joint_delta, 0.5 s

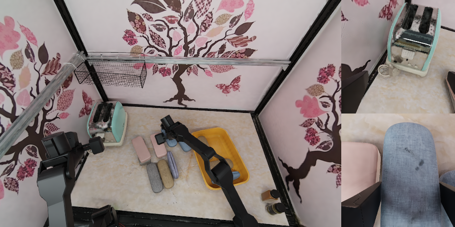R joints 40 140 122 -42 7 11, 463 65 61, 45 24 -86, 47 -88 0, 57. L joints 25 54 73 -57 1 1, 242 411 316, 73 31 -61, 40 -92 0, 86. Camera -43 18 885, 64 4 -77, 6 -100 0

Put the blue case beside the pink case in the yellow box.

R500490554445502501484
